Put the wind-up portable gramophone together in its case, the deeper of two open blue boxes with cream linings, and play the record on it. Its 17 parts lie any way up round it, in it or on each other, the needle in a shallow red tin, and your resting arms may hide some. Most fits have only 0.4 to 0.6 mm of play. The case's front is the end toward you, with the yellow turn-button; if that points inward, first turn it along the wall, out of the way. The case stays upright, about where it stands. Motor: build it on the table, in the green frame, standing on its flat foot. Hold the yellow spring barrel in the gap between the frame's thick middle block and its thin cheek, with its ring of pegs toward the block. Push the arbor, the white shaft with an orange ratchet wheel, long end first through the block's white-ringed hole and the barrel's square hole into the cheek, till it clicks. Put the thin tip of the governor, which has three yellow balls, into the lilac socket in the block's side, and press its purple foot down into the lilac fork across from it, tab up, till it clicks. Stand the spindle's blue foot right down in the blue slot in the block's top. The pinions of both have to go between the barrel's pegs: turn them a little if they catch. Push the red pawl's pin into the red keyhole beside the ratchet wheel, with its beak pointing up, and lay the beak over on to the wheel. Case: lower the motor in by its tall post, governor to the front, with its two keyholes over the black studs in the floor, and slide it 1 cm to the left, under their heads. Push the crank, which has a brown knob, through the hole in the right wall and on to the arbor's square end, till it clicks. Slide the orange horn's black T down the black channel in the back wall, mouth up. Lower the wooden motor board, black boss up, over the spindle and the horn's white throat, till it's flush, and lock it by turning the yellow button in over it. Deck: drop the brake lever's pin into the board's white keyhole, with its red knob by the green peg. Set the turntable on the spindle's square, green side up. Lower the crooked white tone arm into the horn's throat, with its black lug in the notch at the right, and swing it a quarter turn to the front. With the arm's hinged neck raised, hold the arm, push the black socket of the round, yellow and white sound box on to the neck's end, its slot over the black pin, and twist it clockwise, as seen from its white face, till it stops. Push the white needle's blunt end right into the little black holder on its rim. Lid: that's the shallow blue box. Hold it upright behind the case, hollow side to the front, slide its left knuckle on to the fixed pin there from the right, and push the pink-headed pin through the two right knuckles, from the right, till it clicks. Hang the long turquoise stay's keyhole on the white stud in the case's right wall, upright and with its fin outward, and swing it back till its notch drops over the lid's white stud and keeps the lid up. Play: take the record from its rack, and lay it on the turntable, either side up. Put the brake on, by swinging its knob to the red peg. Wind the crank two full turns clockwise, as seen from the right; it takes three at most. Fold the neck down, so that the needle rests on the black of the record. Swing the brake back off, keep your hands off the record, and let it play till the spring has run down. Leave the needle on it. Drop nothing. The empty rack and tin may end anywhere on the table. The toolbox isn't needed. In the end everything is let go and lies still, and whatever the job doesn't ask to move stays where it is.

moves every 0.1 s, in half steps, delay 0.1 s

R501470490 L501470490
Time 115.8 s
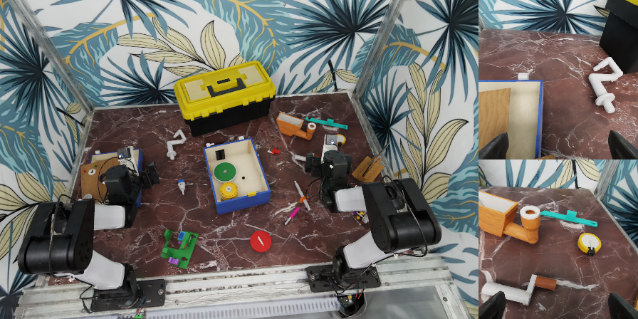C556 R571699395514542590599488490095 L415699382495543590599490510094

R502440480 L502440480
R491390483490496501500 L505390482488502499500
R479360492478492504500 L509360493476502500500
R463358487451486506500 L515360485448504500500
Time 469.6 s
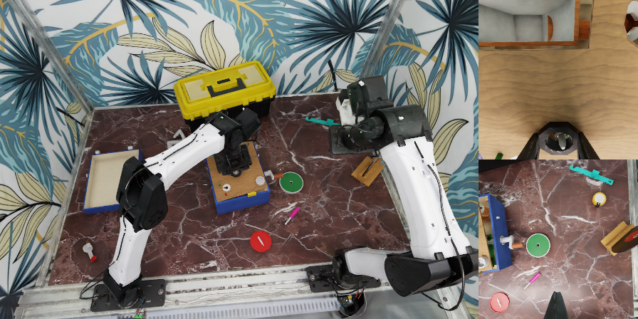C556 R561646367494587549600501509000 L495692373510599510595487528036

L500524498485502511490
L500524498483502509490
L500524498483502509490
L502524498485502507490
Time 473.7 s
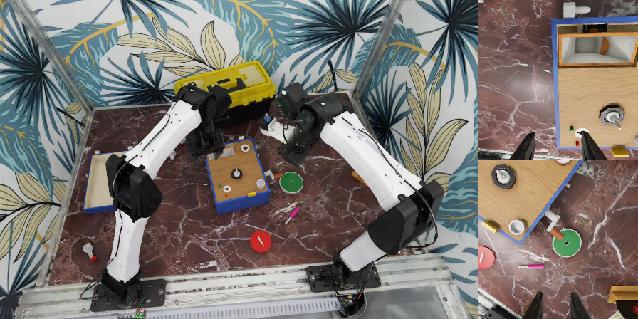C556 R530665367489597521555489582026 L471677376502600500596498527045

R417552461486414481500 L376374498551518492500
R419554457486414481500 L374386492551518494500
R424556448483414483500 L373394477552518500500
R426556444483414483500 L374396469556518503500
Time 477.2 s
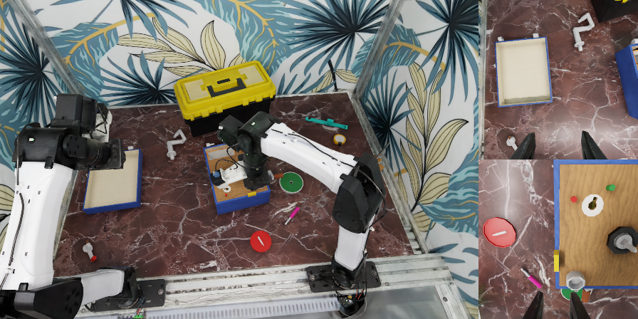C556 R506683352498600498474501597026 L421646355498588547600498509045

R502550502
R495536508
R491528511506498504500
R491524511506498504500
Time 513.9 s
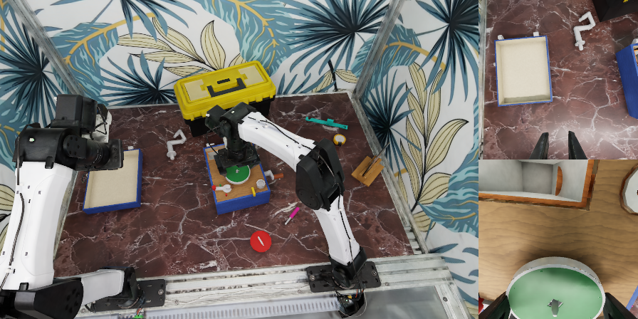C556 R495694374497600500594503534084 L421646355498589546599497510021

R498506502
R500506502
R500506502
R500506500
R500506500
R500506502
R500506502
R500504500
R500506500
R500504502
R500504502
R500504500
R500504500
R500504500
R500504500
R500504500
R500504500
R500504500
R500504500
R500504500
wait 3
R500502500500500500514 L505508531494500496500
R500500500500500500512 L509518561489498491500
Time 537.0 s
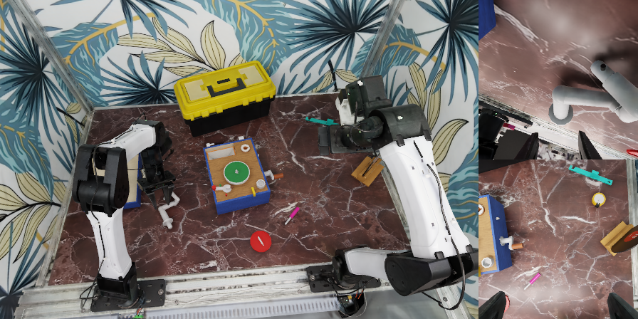C556 R561646368495587549600501509094 L436708349510583445579527555039

L507532491
L509528493506500499500
L509528491506500499500
L509522493506500497500
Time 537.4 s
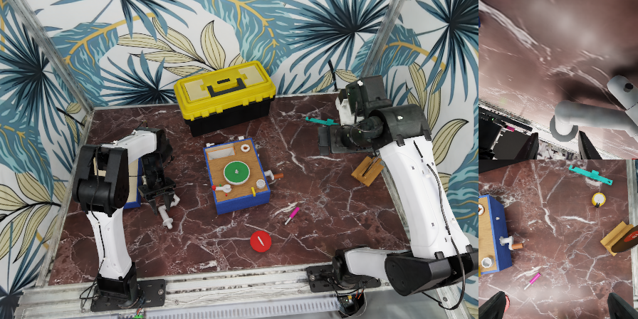C556 R561646368495587549600501509094 L436712346510582443579528555039

L508516499506500497500
L508514499506500497500
L510514497506500497500
L511516491
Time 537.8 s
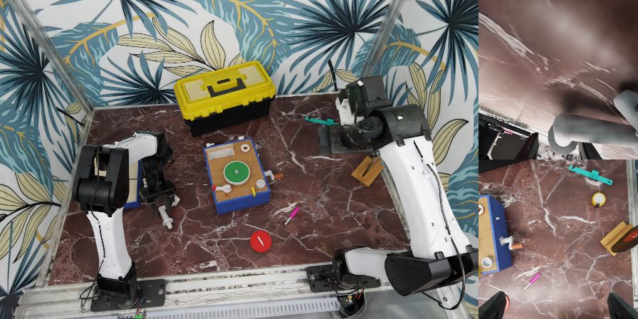C556 R561646368495587549600501509094 L435715345510582444579528555039

L511514493
L508510499506500499500
L508508503508502499500
L508506505508502499500
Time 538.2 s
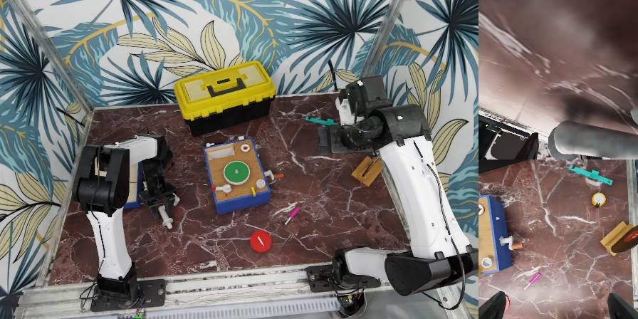C556 R561646368495587549600501509094 L436716343511581443578528556039

L508506505508502499500
L507506507508502499500
L507506507508502499500
L505504506508502499500
L503502508508502499500
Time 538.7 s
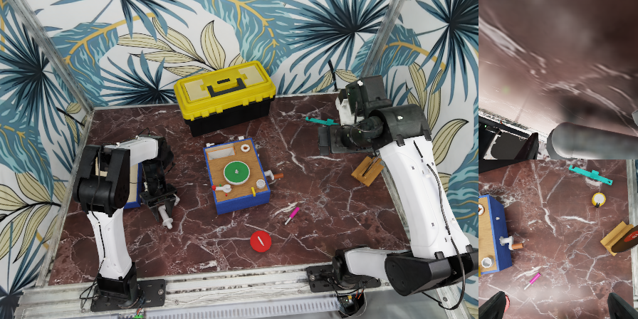C556 R561646368495587549600501509094 L436717343511581443578528555039

L501500508508500499500
L501500506
hold
L498496498
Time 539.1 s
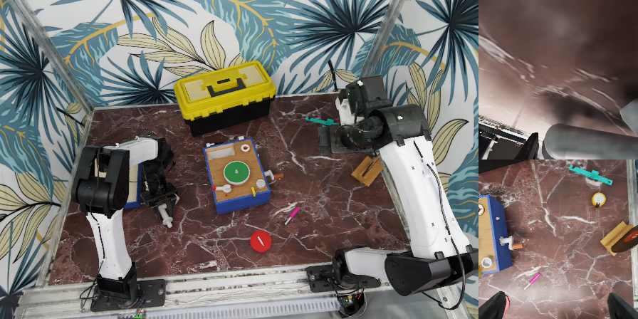C556 R561646368495587549600501509094 L437717344511584447579525556039

L498496496
L498496496
L498496496
L498496496
L498496496
L498496496
L498496496
L498498496
L500498496
L500498496
L500498496
hold
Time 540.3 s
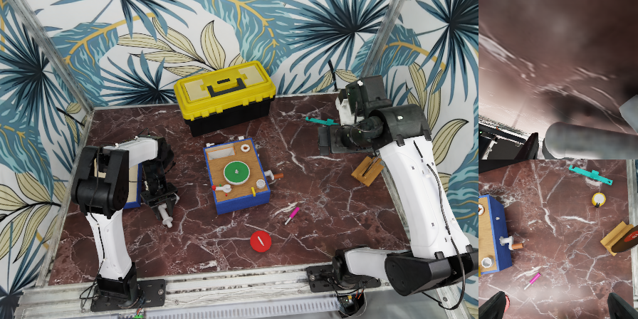C556 R561646368495587549600501509094 L437717344511584447579525556039

hold
L500500498498500500480
L500500500498500500480
L500500500500500500489
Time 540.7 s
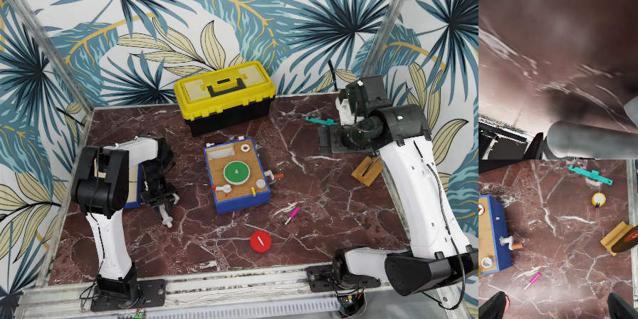C556 R561646368495587549600501509094 L437717344511583446579526556025

hold
hold
hold
L500502502500500500481
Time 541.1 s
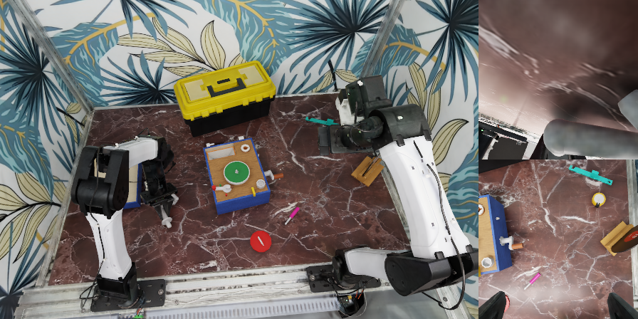C556 R561646368495587549600501509094 L437717344511583446579526556019

L500502502500500500481
L500502502500500500482
L500502502500500500483
L500502502500500500483
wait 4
R480518520497496510500 L502484500
R462536541494492520500 L500466502
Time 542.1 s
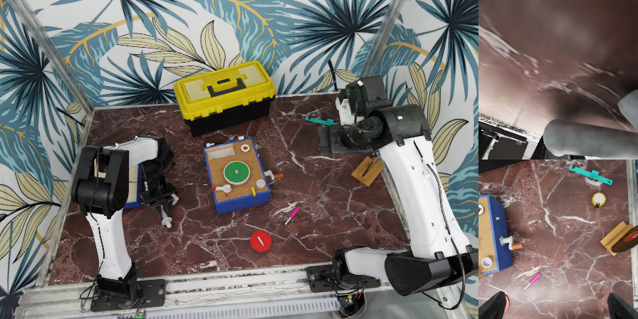C556 R561646368495587549600501509094 L437717344511583446579526556019

R432564571489484535500 L506438521520508498490
R410582595488480549500 L511414537538514497490
R397590604489478561500 L517398556561522495490
R391590605490476569500 L522396568573526494490
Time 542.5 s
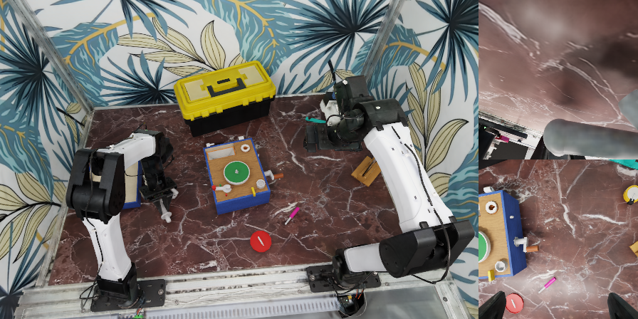C556 R552659376478590538597517514094 L438709347510589455581519556019

R390590597492476578500 L524398570579526495490
R388588589493476584500 L528400577583526495490
R398588570493476588500 L533394583585528495490
R405580558495476590500 L537386587589528495490
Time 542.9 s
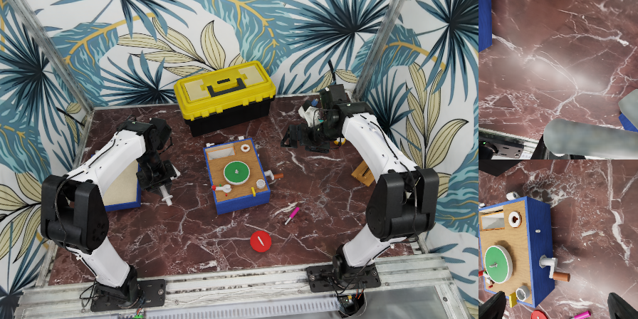C556 R537680388446581523584551517094 L442692355510599489588497548019

R423568538494478594500 L551396605589532497490
R434560523496478594500 L566402624590536501490
R453534510499482582500 L592432648586540507490
R468510503504484567500 L611454666585542511490
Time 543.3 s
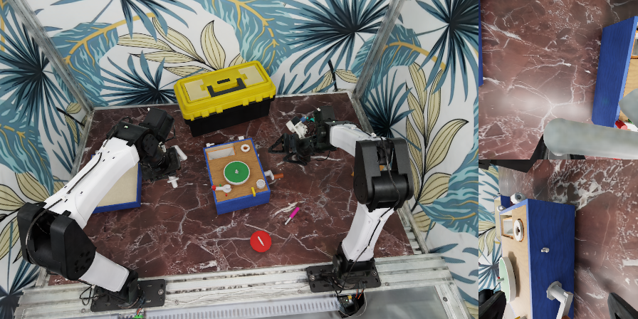C556 R527698392417555510556582514094 L449678364511597523594482528019

R479482506510490547500 L631470667581540511490
R487470507511494531500 L641480666579538513490
R494476505508496519500 L656472651582536509490
R498484502503496512500 L665458642586534505490
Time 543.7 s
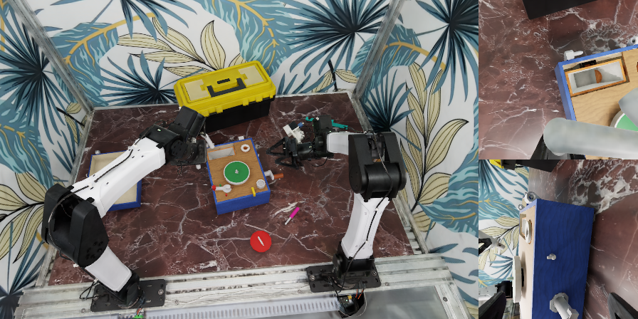C556 R524699393408537508538591518094 L468681381512588546599486500019

R500490500501498510500 L671448621586528501490
R500492500499498508500 L674442607587526497490
R502494500500498506500 L645452584575518494490
L615462568563512489490
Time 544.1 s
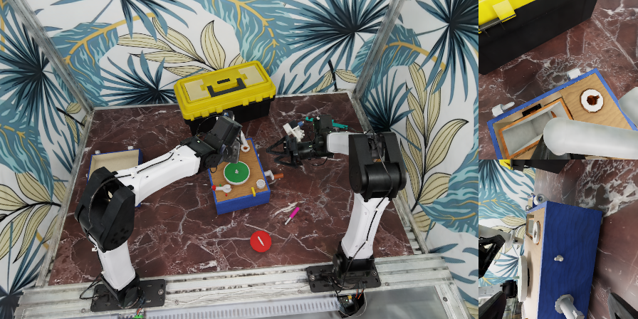C556 R524698393406534507535592519094 L493684392518573566597496478019

L568464556549502488490
L538468545537498485490
L519468536529496486490
L516474525523498488490
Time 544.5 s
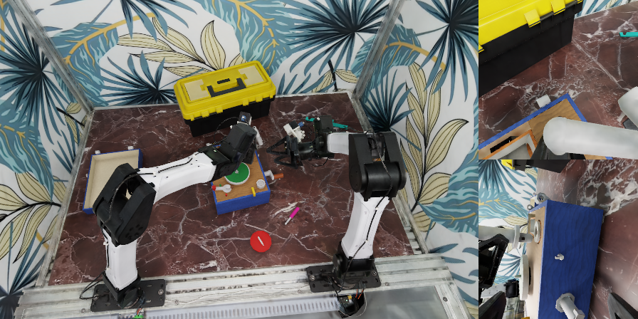C556 R524698392406532507533593518094 L502685396521561576596500473019

L516478521519498490490
L514480519517498489490
L514480519515500491490
L515482517515500491490
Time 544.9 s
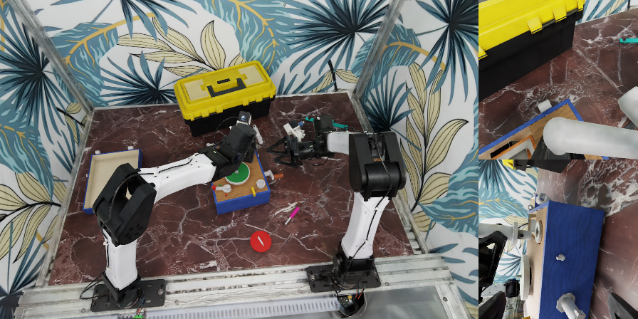C556 R524697393406532506533592519094 L502684397521559578597500474019

L515484515513500491490
L513484513511500491490
L511482511509500493490
L509482509507500493490
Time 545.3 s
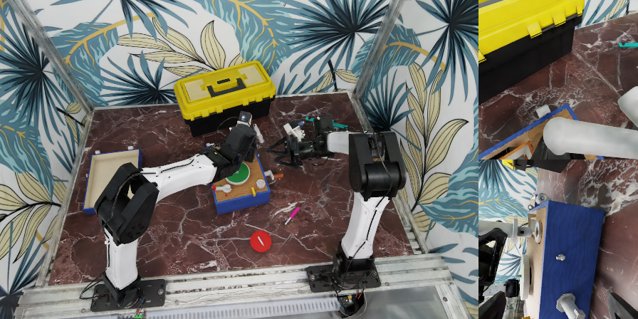C556 R524697393406532506533593519094 L503684398522556580597499474019

L506486504504500494490
L504492502
L502496500
hold
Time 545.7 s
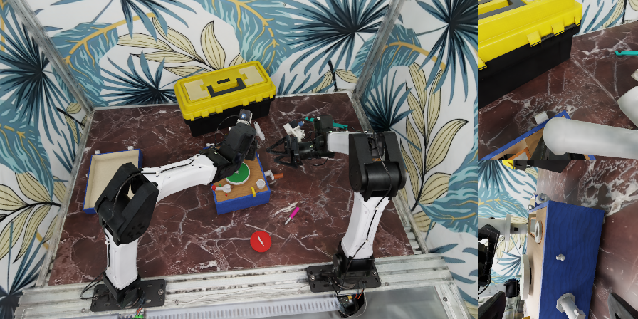C556 R524697393406532506533593519094 L504682399523553581597497474019

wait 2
L498506496
L497510494498498502490
L497516492
L497518492
L497522494
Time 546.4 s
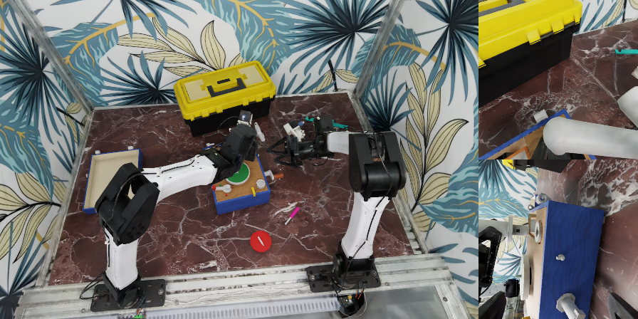C556 R524697393406532506533593519094 L504683399523554581596498474019

L496516498
L496508502
L498506502
L498506502
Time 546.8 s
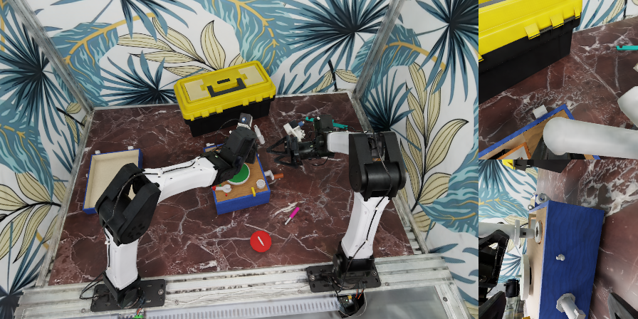C556 R524697393406532506533593519094 L504684398523554581596498474019

L496508502
L496508500
L496506500
L498504500
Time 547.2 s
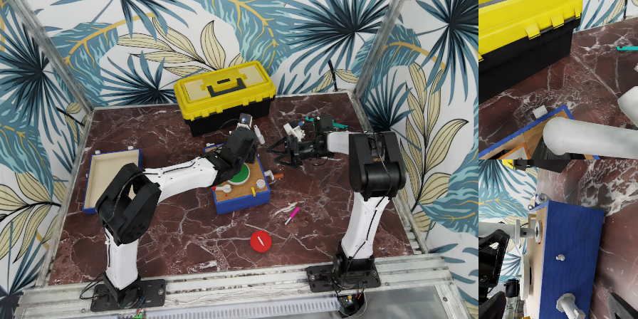C556 R524697393406532506533593519094 L504685398523554581597498474019

L498502502
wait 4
L498502502
L496504502498498500490
L496506502
L498510500
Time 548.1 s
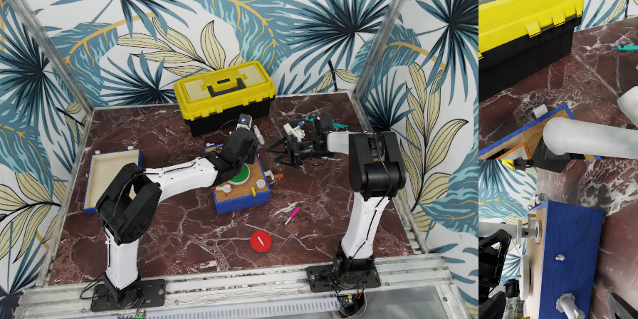C556 R524697393406533506533592519094 L504685398522554581597498475019

L498512500
L498516500
L498522500
L498522498
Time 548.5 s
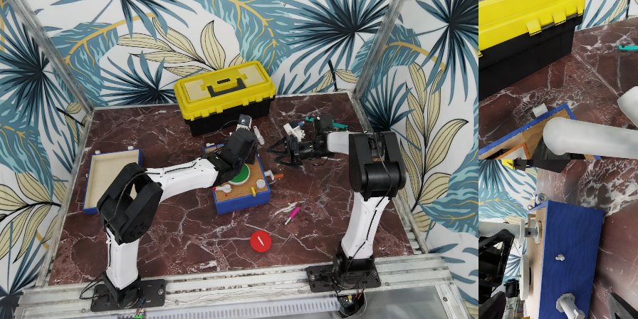C556 R524697393406533506533592519094 L504686398522554581597497475019

L498522498
L498520498
L498520500
L498522500
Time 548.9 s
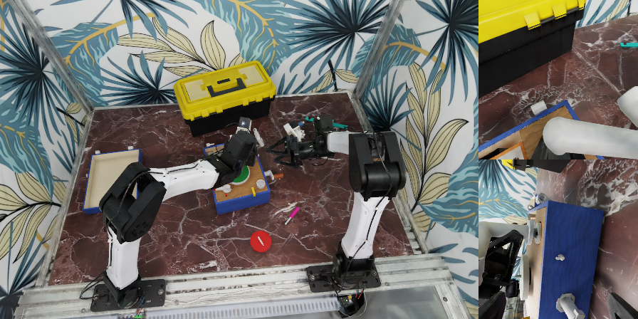C556 R524697393406533506533592519094 L504689398522554581597497475019

L498516500
L498512498
L498508498
L496508498
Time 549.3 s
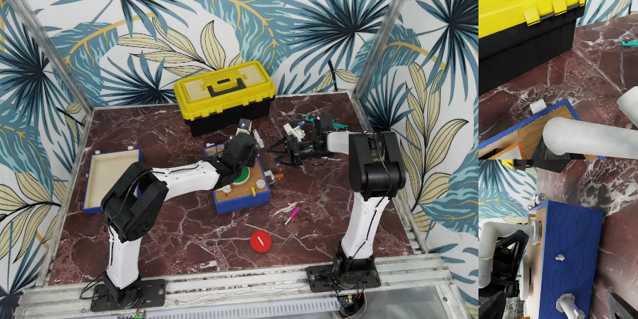C556 R524697393406533506533592519094 L504691398522554581597497476019

L496508498
L496508498
L498508498
L498508498
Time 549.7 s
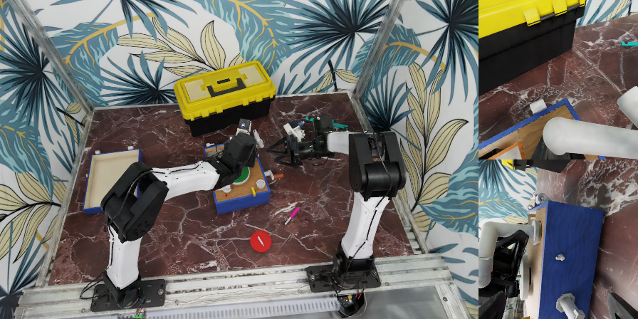C556 R524697393406533507533592519094 L504691398522553582597497476019

L498506496
L498506496
L500508496
L498506496
L498506498
L498506498
L500506496
L500506496
L498506498
L498506498
L498506498
L500506496
L500506498
L498506498
L498506498
L498506498
L500506496
L498506498500522502490
L498504498500544502490
L500504494500562502490
L502504494500572504490
L503506492501576506490
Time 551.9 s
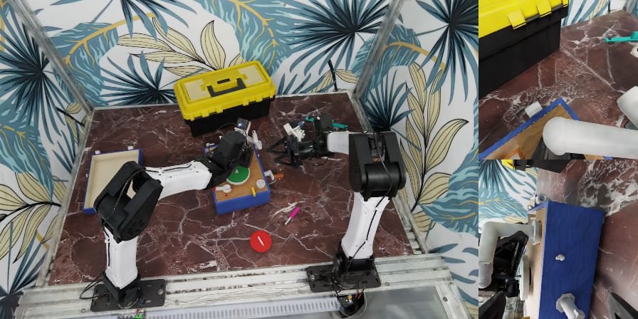C556 R524697393406533507533592519094 L504691398538553576591495458018

L503506492501578506490
L503506488503578506490
L501506488503578506490
L501506492503578506490
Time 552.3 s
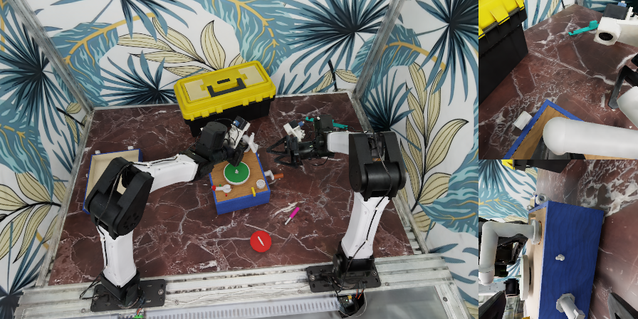C556 R524697393406533507533592519094 L504691398563553557570495428018

L501506492503578506490
L499506492503578506490
L499506490504576504490
L497506490506576504490
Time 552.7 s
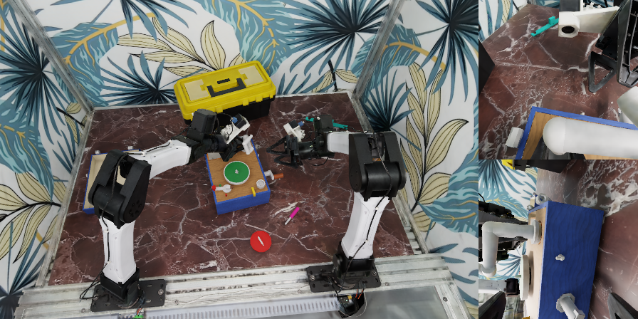C556 R524697393406533507533592519094 L504690398579553530538495408018

L495506490506576502490
L495506490506576502490
L493506489508576501490
L493506487510554501490
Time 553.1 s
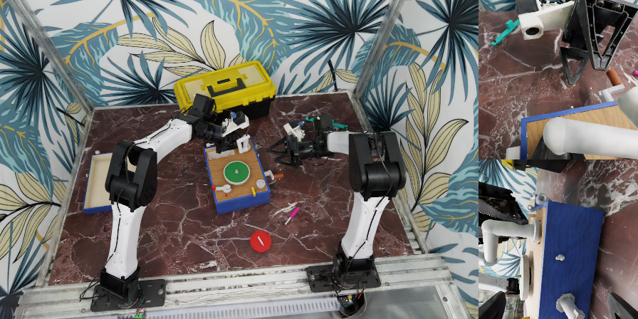C556 R524697393406533507533592519094 L503690398585553497501493400018

L493506487510530501490
L493508491512514501490
L494506498508506503490
L494506500
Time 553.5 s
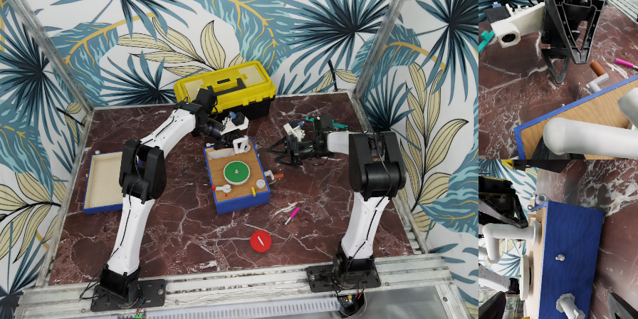C556 R524697393406533507533592519094 L503691397584552485484497401018

L494506501
L496506502
L496506502
L496506502
